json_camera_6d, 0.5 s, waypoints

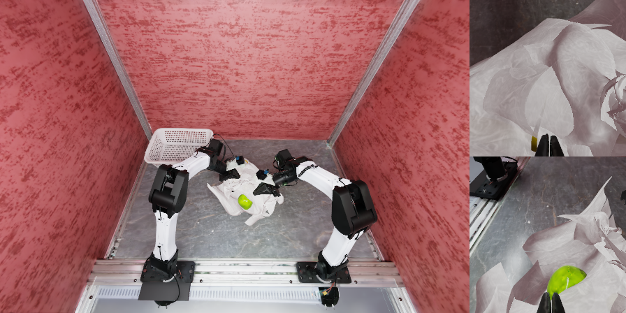R 93 156 816, -83 49 26, -22 -72 65, 0. L 14 98 929, 74 43 52, 2 75 -66, 0. Camera 883, 1 -64 -77
{"right": {"position": [0.093, 0.156, 0.816], "rotation": [-0.513, -0.484, -0.709, -0.222, -0.723, 0.654], "gripper": 0.000}, "left": {"position": [0.014, 0.098, 0.929], "rotation": [0.675, -0.496, -0.546, 0.022, 0.753, -0.657], "gripper": 0.000}}

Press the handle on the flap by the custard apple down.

{"right": {"position": [0.102, 0.159, 0.846], "rotation": [-0.456, -0.499, -0.737, -0.209, -0.745, 0.634], "gripper": 0.000}, "left": {"position": [0.015, 0.071, 0.898], "rotation": [0.672, -0.500, -0.547, 0.022, 0.752, -0.659], "gripper": 0.000}}
